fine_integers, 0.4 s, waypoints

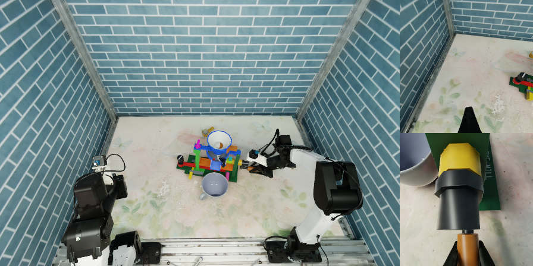R 331 -193 78, 14 68 -72, 98 -20 0, 22. L 186 343 296, 84 18 -51, 21 -98 0, 0. Camera -126 62 903, 64 -1 -77, -1 -100 1
33132,-19270,7755,-19686,-16048,-7930,2156,18648,34350,29561,-26327,-2764,-14911,0

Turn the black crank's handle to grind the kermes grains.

32771,-19013,7782,-19557,-15971,-7958,2014,18639,34350,29541,-26324,-2774,-14918,0
